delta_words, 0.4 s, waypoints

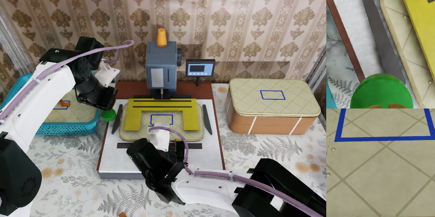R -23 624 406, 1 46 89, 100 0 -1, 92. L -182 536 486, 14 93 33, 93 -1 -37, 0. Camera 704, -2 75 66, 100 2 0

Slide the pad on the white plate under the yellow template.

R right 5 up 46 near 23 tipnear 1 open 1 L near 1 tipleft 1
